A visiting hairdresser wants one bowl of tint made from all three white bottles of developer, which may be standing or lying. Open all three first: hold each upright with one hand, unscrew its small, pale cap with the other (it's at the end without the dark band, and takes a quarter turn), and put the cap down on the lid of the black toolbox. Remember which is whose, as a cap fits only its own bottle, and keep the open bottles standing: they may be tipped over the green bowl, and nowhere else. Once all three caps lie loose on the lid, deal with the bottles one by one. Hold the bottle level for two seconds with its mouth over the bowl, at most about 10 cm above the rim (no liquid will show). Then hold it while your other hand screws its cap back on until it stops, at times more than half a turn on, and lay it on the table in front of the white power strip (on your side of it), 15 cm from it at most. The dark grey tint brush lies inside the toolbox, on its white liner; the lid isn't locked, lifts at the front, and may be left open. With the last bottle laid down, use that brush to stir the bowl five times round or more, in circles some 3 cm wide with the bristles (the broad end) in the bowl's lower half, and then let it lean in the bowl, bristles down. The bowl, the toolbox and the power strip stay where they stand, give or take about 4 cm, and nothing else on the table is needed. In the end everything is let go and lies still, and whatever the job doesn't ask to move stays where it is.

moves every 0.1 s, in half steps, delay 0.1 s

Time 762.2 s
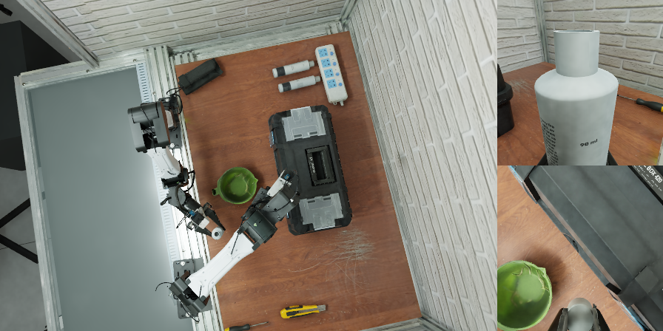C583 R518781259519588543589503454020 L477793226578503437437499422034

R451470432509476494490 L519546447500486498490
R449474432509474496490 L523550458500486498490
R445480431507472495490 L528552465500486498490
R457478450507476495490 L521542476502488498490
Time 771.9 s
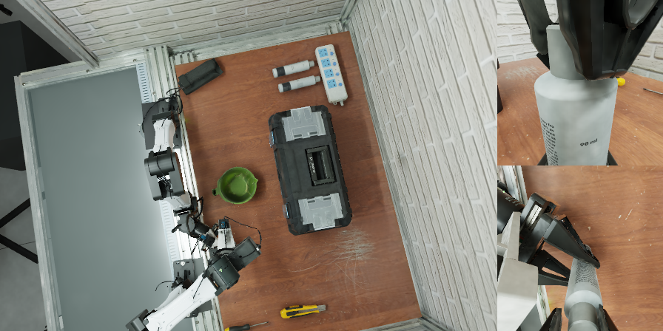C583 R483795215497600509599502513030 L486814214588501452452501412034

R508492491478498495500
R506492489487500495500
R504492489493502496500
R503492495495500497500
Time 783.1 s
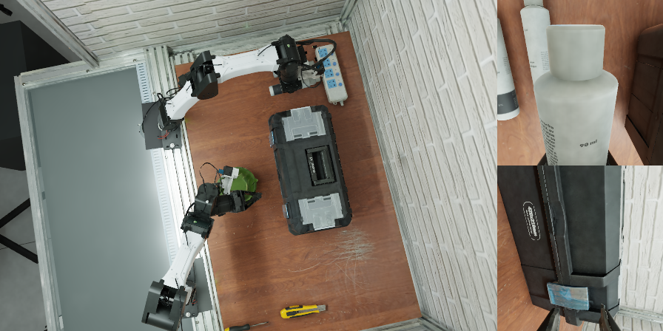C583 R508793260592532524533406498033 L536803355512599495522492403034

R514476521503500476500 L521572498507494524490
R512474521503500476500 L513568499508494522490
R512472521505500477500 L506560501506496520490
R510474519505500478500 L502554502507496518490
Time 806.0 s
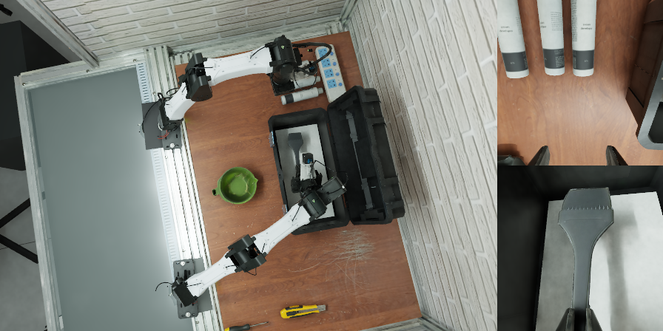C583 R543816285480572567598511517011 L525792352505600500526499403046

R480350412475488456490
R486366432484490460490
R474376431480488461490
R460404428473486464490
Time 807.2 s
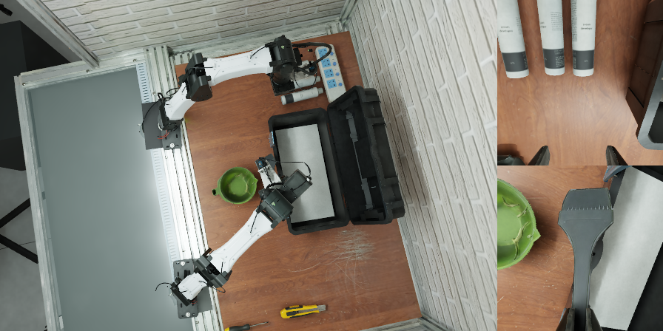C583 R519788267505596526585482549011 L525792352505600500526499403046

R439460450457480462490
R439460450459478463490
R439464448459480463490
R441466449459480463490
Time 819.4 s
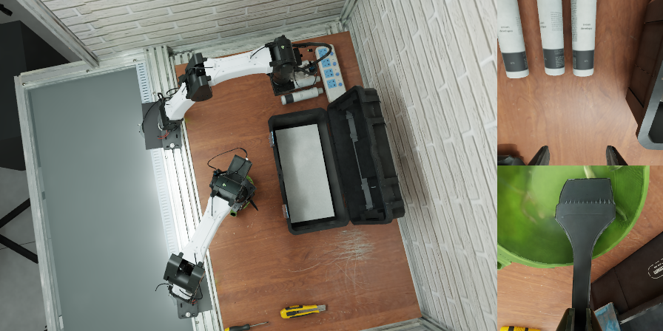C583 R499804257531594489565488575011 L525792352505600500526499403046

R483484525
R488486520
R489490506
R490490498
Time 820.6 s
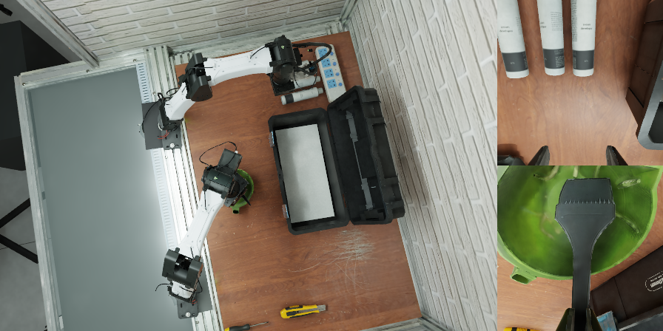C583 R493804260531594488563488576011 L525792352505600500526499403046

R498482491
R498484491
R499486496
R500490498
hold
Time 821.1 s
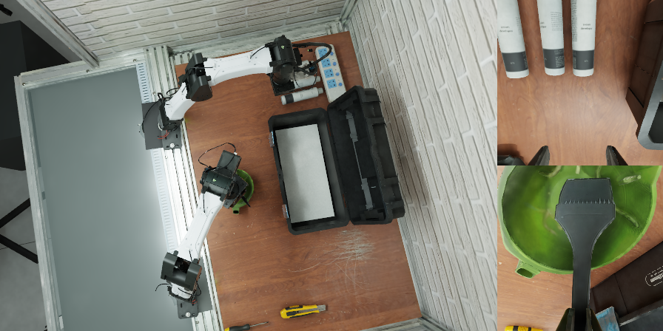C583 R493802259532594489563487576011 L525792352505600500526499403046

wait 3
R508504491
R514508481
R507508467
R498502461
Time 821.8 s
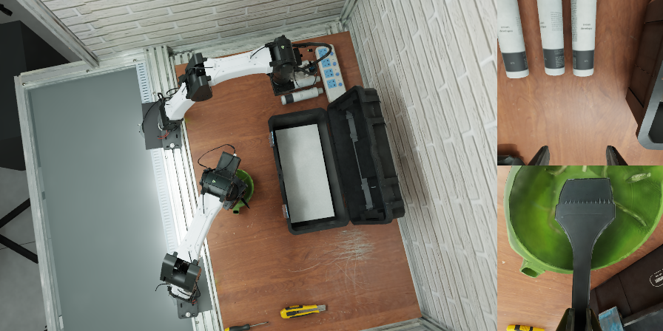C583 R492804257531594487563489577011 L525792352505600500526499403046

R509496457
R523496458
R545498473
R558502488
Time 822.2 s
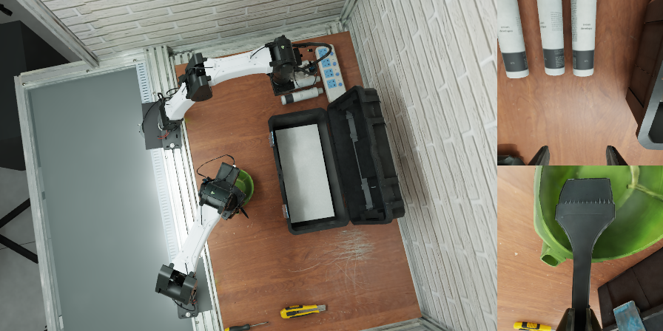C583 R493803249531594488564488576011 L525792352505600500526499403046

R556504514
R552504533
R533504556
R514510560
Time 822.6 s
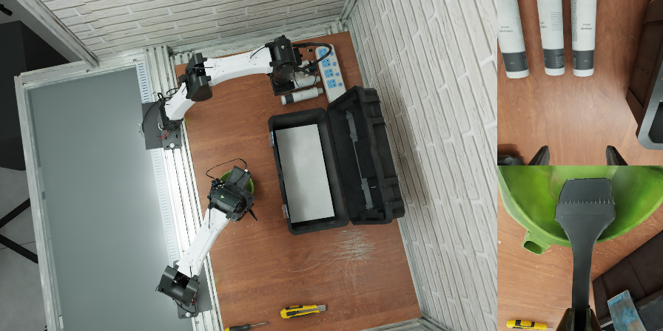C583 R500801252533594490564485575011 L525792352505600500526499403046

R486514546
R465514531
R453512509
R457510489
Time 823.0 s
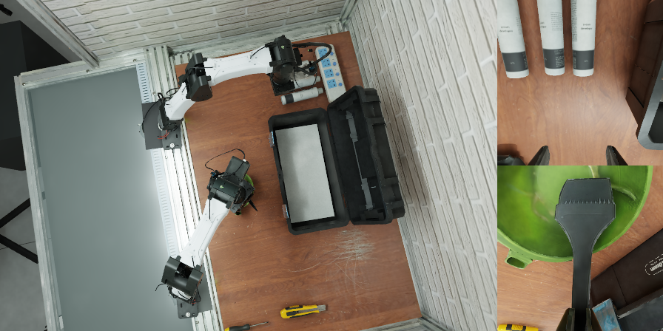C583 R496802257533594491562486577011 L525792352505600500526499403046

R475512464
R490504449
R517494457
R539494469507502497490
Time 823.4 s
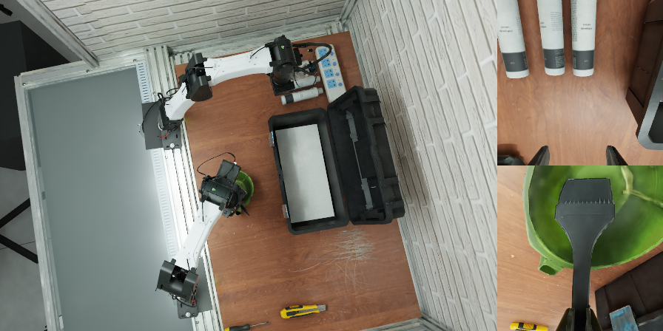C583 R492803250531594488563489577011 L525792352505600500526499403046

R555500491
R560504508
R546504534
R537506557
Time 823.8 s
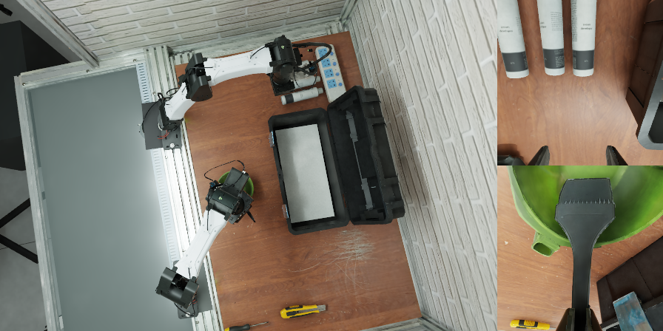C583 R499802249532594489564486575011 L525792352505600500526499403046

R510512557
R490514549
R466512528495498503491
R452510514
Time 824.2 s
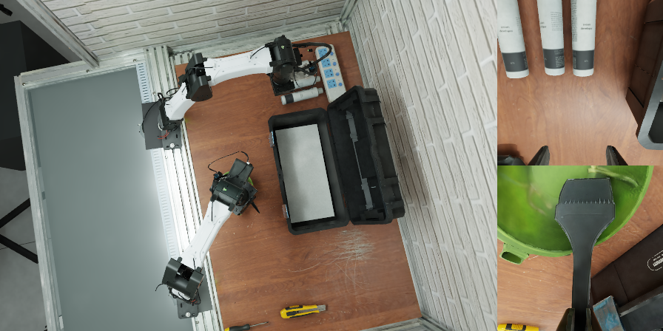C583 R499802256533594491563485577011 L525792352505600500526499403046

R460512487
R469512465
R494506450
R514494454
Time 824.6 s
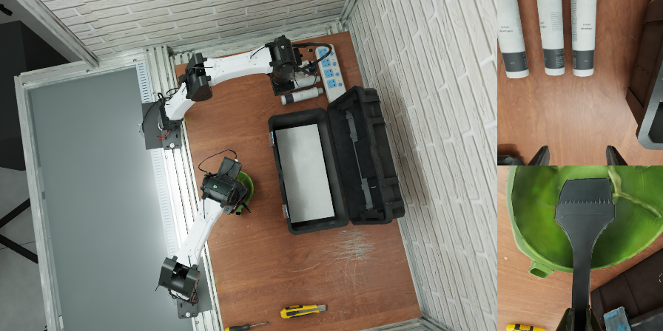C583 R492804252531594487563490577011 L525792352505600500526499403046

R538494473
R556500485
R559504512
R552504533
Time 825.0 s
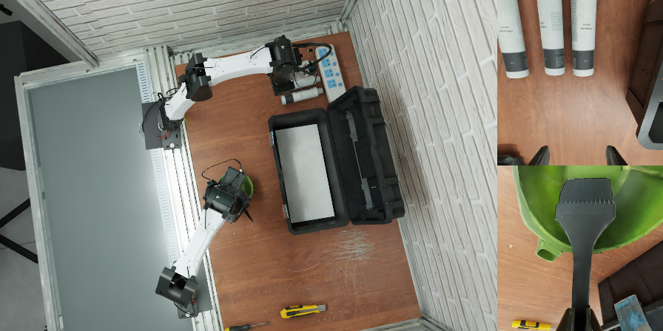C583 R497802247532594488565488575011 L525792352505600500526499403046

R533506556
R514512560
R486514546
R464512535
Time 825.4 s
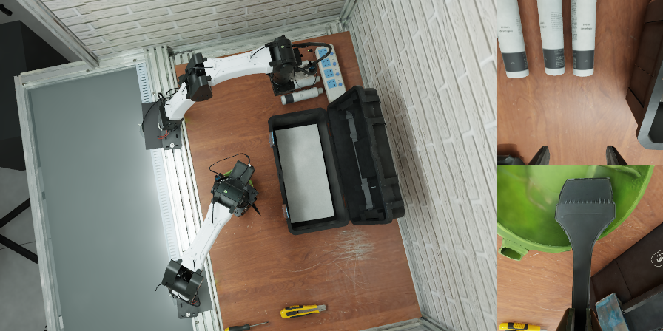C583 R501802255533594490563486576011 L525792352505600500526499403046

R455510509
R457510489
R474510466
R490504451
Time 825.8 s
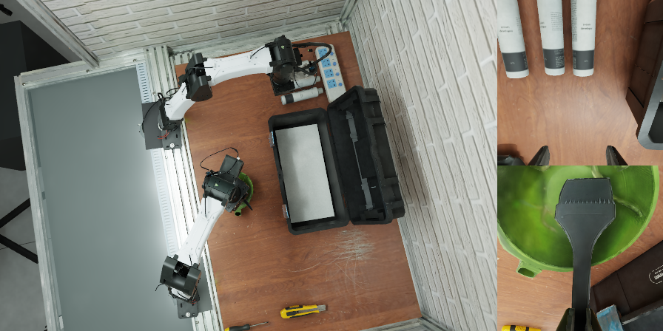C583 R493804255531594488562489577011 L525792352505600500526499403046

R517494459
R540494467505502497491
R555498491
R560504506
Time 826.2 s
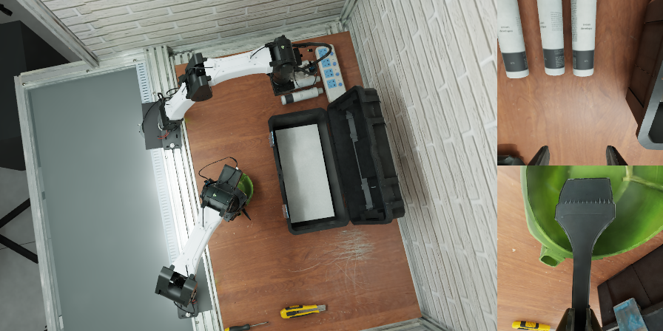C583 R495803248532594488564488576011 L525792352505600500526499403046

R548504535
R538506555
R512510558
R490514547
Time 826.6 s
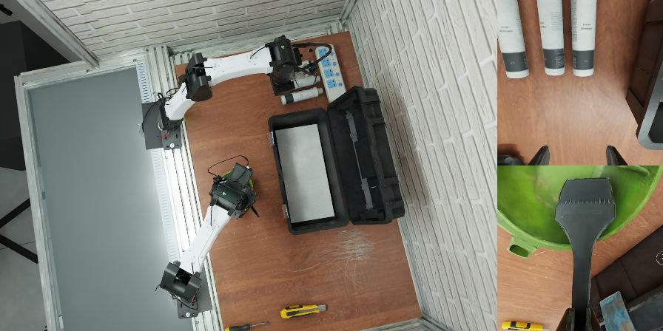C583 R501802254533594490564485575011 L525792352505600500526499403046

R466512528
R454510515
R460510486
R471512463
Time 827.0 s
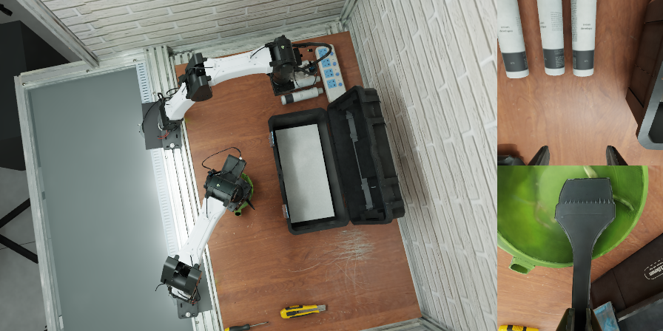C583 R494803257532594490562487578011 L525792352505600500526499403046

R494506450
R516494454
R541496472
R556500485
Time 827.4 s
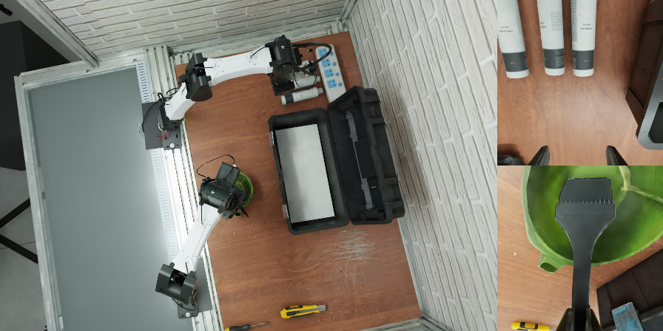C583 R493803249532594488563489576011 L525792352505600500526499403046

R559504510
R552504533
R534504554
R516510561
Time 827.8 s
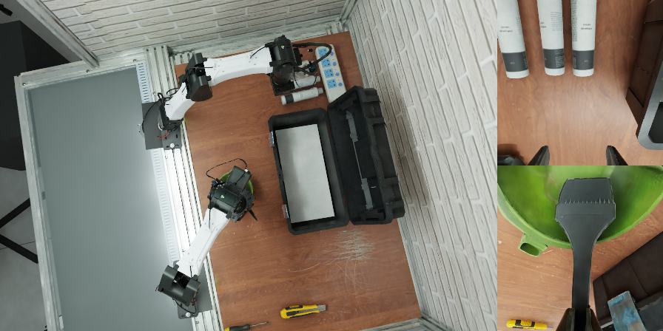C583 R500802252533594490564486576011 L525792352505600500526499403046

R489512545
R466512534
R455512509
R457510489
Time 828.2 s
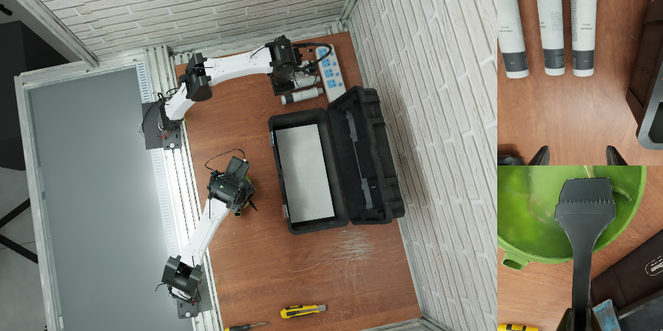C583 R496802257533594491562486577011 L525792352505600500526499403046

R477512464
R490504449
R517494457
R538494467
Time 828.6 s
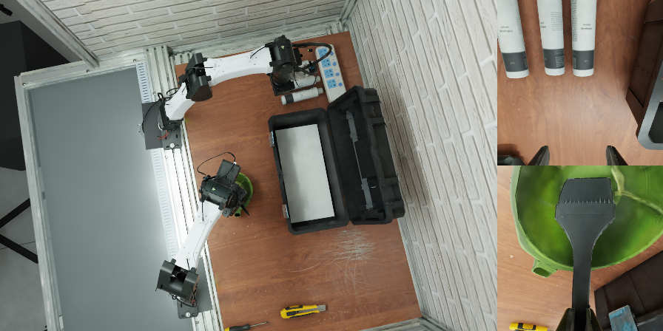C583 R491803250531594488563489577011 L525792352505600500526499403046

R557500491
R562504509
R546504532
R536506554
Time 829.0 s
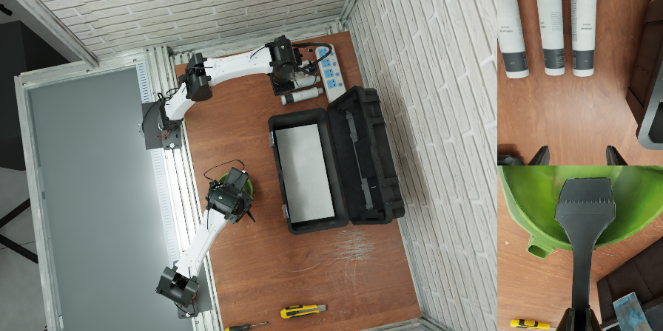C583 R499802249532594489564487575011 L525792352505600500526499403046

R522512543
R506514532
R491512525
R486508530
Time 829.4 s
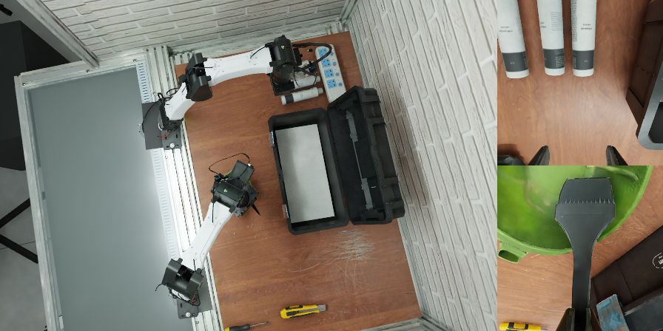C583 R500802254533594490564486576011 L525792352505600500526499403046

R489510524
R491512512
R491512504
R489512502
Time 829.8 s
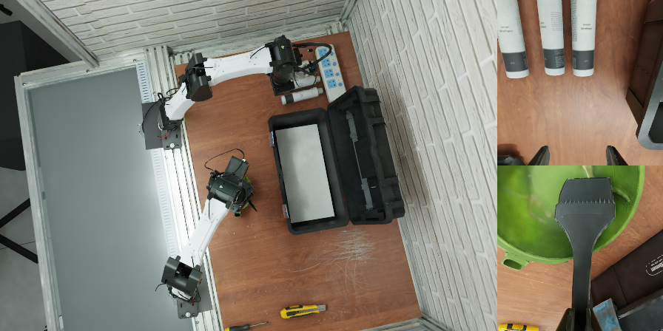C583 R498802256533594490563486577011 L525792352505600500526499403046

R485512501
R484512499
R487512495
R493508496
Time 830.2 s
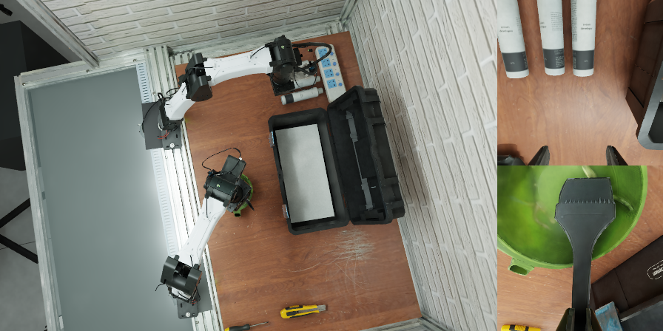C583 R495803257532594490563487577011 L525792352505600500526499403046

R499504496
hold
hold
hold
hold
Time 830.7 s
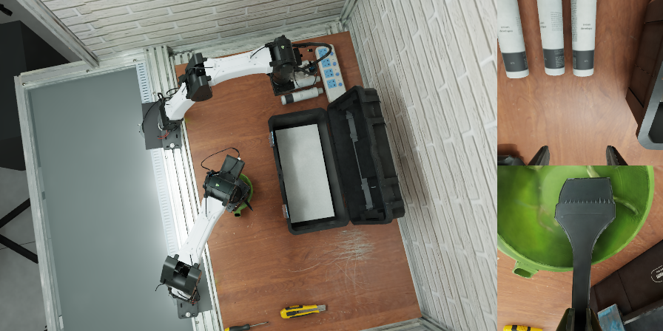C583 R495803256532594489563488577011 L525792352505600500526499403046

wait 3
R500508498508506512491
R501516494515510524490
R503524486522516533490
R510526482525520538491
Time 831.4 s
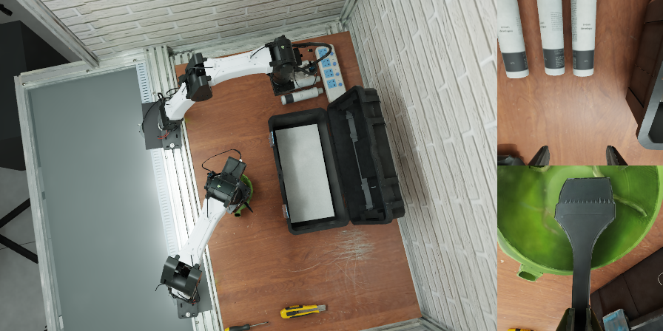C583 R495806254525596490567490573011 L525792352505600500526499403046

R507526485527520538491
R501526494525516536490
R496524499522510531490
R493520503519506526491
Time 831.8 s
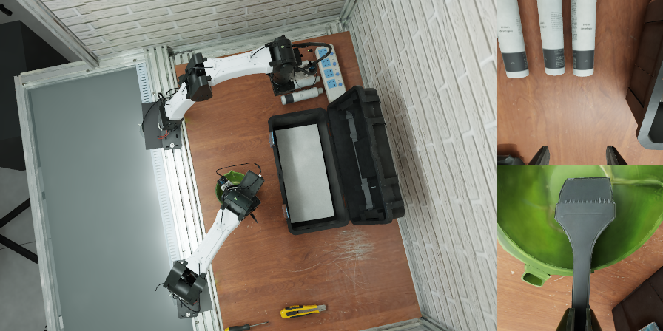C583 R498809249509600496578495563011 L525792352505600500526499403046

R493518505516504522491
R493518503514504519490
R494516501514504519490
R496518499512504519491
